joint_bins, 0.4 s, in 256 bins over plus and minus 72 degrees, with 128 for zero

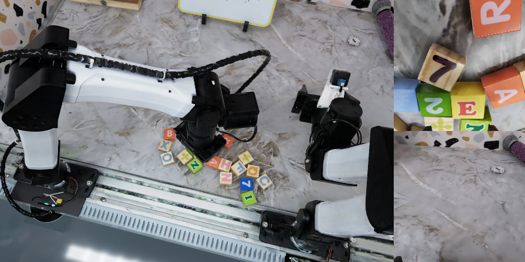R joints 3 86 9 58 5 -3, 347 -300 82, 95 -3 -32, -1 -100 8, 94. L joints -68 112 83 -62 0 -36, 133 -27 51, -2 3 -100, -53 -85 -1, 40. Camera -103 -76 697, 40 9 -91, 23 -97 0

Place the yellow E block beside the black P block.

128 128 128 128 128 128 255 128 128 128 128 128 128 111
